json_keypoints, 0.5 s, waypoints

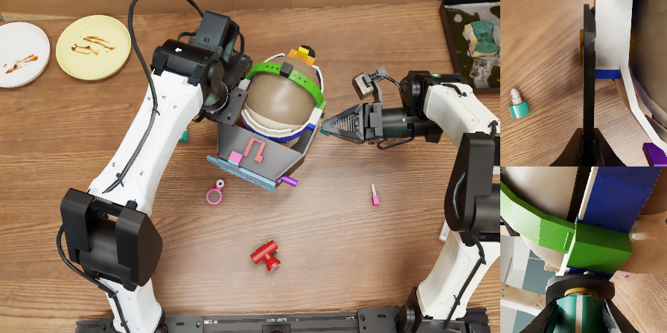R 361 -106 160, 3 99 -13, 24 -13 -96, 27. L 399 92 171, 21 -11 -97, -45 -89 0, 5. Camera 36 34 888, 33 1 -94, -3 -100 -3
{"right": {"points": [357.5, -224.5, 175.8, 355.7, -102.4, 183.1, 367.1, -108.7, 137.5]}, "left": {"points": [373.7, 105.5, 287.4, 393.4, 80.7, 171.0, 405.0, 103.3, 170.9]}}

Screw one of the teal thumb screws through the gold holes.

{"right": {"points": [358.6, -222.5, 174.6, 351.8, -97.7, 199.7, 372.5, -109.7, 116.7]}, "left": {"points": [373.6, 104.3, 287.0, 394.6, 81.5, 170.6, 403.8, 99.3, 170.5]}}
